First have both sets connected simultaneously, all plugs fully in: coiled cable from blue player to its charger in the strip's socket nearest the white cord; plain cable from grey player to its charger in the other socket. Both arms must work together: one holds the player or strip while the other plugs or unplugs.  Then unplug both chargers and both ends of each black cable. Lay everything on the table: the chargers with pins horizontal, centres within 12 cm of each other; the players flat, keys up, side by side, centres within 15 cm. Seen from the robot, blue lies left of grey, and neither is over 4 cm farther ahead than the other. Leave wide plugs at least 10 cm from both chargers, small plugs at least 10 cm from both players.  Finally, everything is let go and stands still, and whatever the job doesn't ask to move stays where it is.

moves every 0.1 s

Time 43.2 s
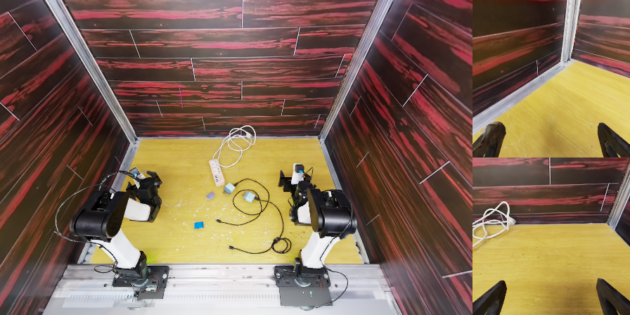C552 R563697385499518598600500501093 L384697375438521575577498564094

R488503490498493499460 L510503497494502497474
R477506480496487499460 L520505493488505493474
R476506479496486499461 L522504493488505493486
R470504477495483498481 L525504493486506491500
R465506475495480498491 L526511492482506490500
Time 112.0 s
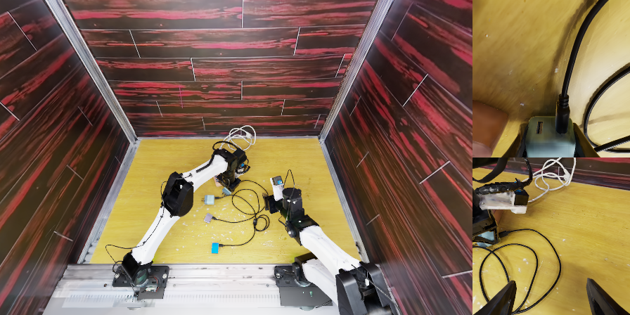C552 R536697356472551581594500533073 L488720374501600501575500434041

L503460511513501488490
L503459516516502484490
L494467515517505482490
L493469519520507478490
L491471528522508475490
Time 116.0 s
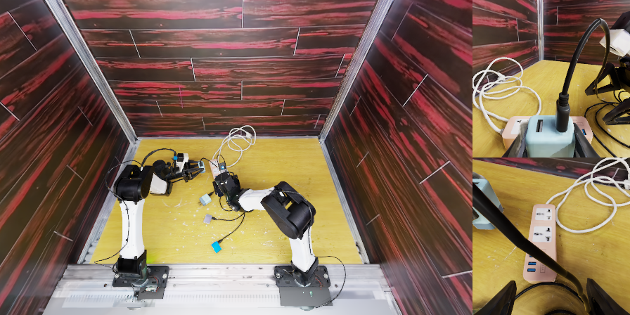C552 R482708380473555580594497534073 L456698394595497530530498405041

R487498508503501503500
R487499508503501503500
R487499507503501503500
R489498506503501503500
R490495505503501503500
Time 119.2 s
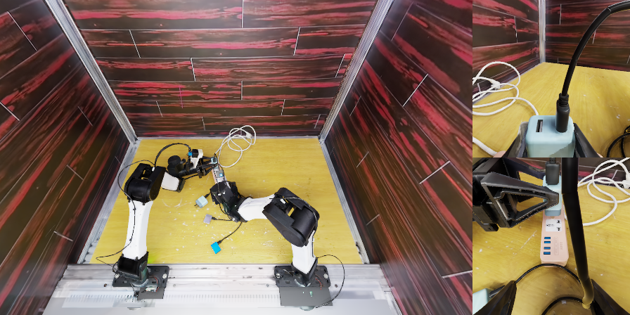C552 R480706370472551581595499533073 L472697400595497532532498405041

R502503500 L513505501
R502502500 L513505501
R501502500 L511505500
L508505499
L506505499
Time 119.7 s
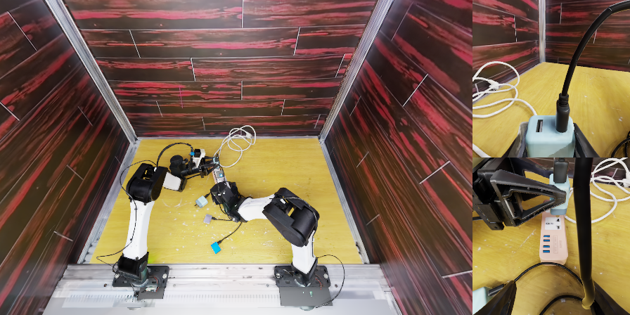C552 R480706370473552581594498533073 L474698400595498532532498405041

L505504499
L505503498
L503502498
hold
hold
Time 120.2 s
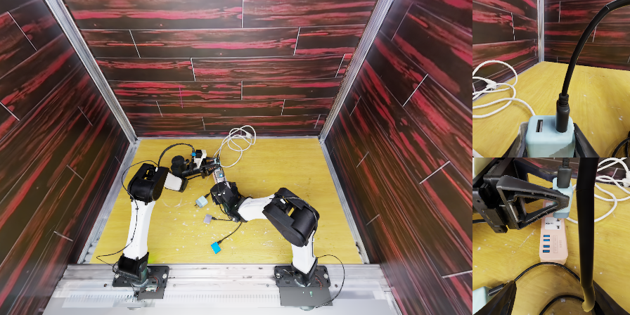C552 R480706370473552581594498533073 L475699400595498532532498405041

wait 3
R500486499
R501472498
R501457497 L506498508498501508490
R499449499 L512496516495501515490
R497460501 L511495514495501514490
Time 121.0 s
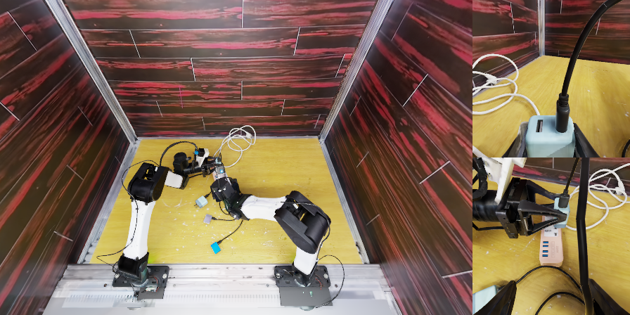C552 R481696369473551581595499533073 L477701403595506531532498405041

R498468499 L511490512495501515490
R499476497 L509488510495500514490
R498475498 L508489511495500514490
R496471499 L507489508496499513490
R496477499 L505488506496499512490
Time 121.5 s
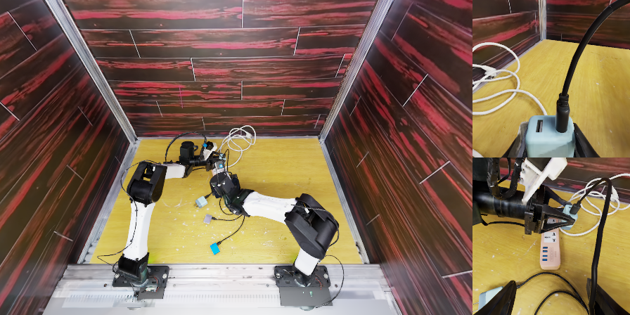C552 R482689369474553581595498532073 L481702409593523530531498405041

R496484499 L504487505496499511490
R496488499 L504484504497500510490
R495488500 L503482504498500509490
R494487500502499502500 L503484503498500508490
R493487501502499503500 L503486503497500508490
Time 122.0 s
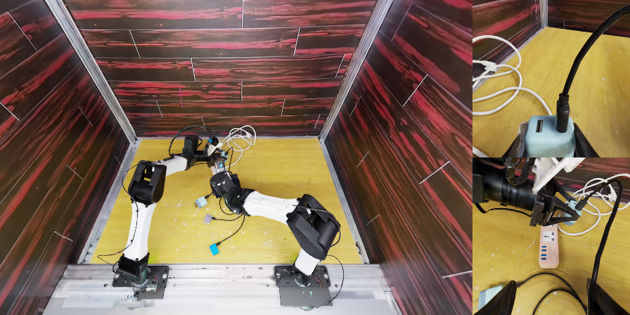C552 R482688368474554580595497532073 L484700412589535529531499405041

R494487501502499503500 L502488502497500507490
R495490500 L501491500498500505490
R497495500 L499497497497500503490
R498499500 L498500496497500501490
L499497497
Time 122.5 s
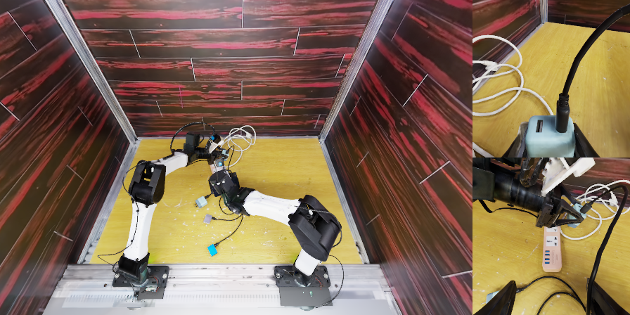C552 R481685368473552581594498533073 L484699413588539528531499405041

L499496498
L500496498
L500495498
L500494499
L500494499
L500494499
L500494499
L500494499
L500494499
R503501491495500498500 L500495499
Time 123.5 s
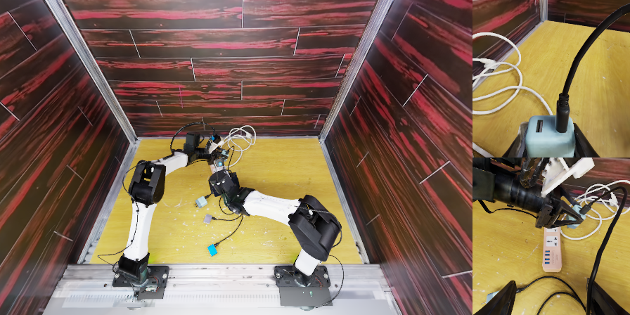C552 R481685368473552581595498533073 L484699413587540528531498405041

R506501481491500497500 L500495499
R508502474487500496500 L500496499
R510502472486500495500
R511504475487501495500
R511507481490500495500 L500502499
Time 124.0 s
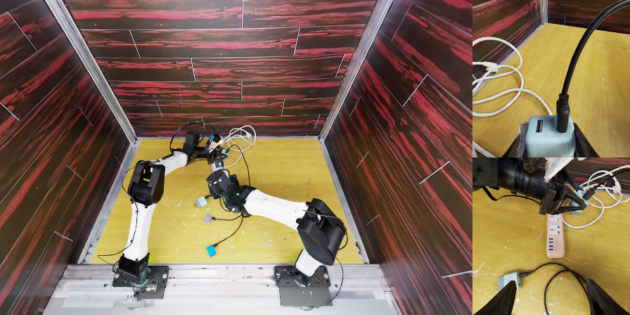C552 R482683362474561575594501533073 L484697413588539528531499405041

R512510483491500494500 L500503499
R512508485492501495500 L500502500
R510505485493501495500
R509502486493501496500
R509501486493500496500
